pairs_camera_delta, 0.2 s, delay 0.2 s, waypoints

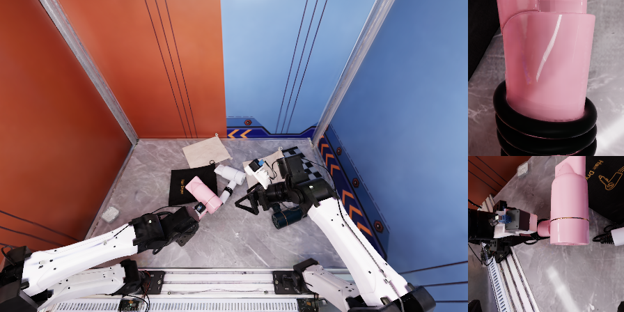R 38 140 581, -83 25 50, 46 -21 86, 94. L -181 273 680, 11 23 97, 70 67 -24, 33. Camera 793, -1 -65 -76

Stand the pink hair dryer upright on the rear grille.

R: position x=+0 y=+0 z=+0 rotation rx=+0.2 ry=+0.1 rz=-0.1 | L: position x=+19 y=-49 z=+4 rotation rx=+16.7 ry=+11.8 rz=+19.7 grip=-33
